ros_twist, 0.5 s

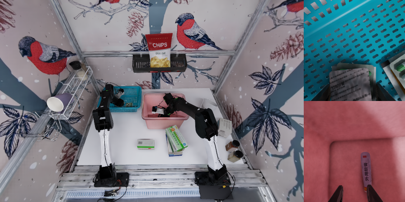R 395 2 60, -5 57 -82, 99 -5 -10, 31. L 594 348 23, 39 -21 -90, -50 -87 -1, 59. Camera -122 61 886, 65 0 -76, -1 -100 0

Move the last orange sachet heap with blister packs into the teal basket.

right_twist: {linear: {x: 0.030, y: -0.005, z: -0.002}, angular: {x: 0.00, y: -0.28, z: 0.02}}
right_gripper: {position: 0.032}
left_twist: {linear: {x: 0.001, y: 0.002, z: 0.001}, angular: {x: 0.01, y: 0.01, z: -0.01}}
left_gripper: {position: 0.076}
